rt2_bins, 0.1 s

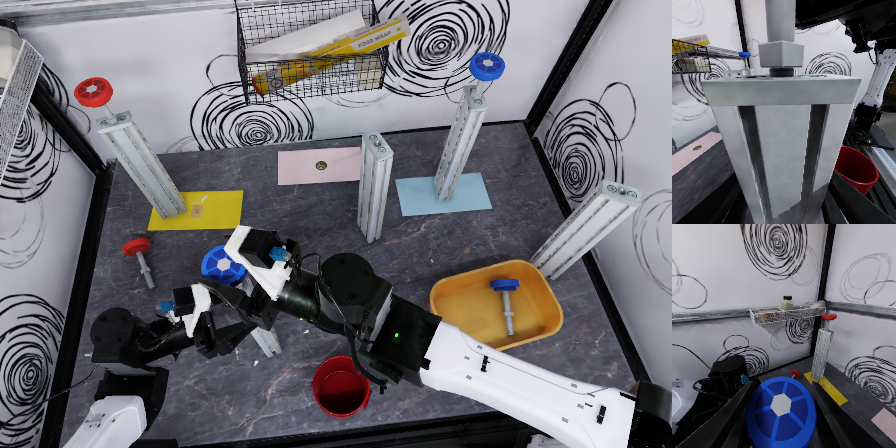R 236 154 387, 38 93 1, 93 -38 0, 57. L 236 147 230, 36 -93 2, -93 -36 -1, 61. Camera 15 4 865, 50 1 -87, -1 -100 -1

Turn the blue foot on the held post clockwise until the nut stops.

0 128 127 128 128 128 113 148 128 128 128 128 128 127 148
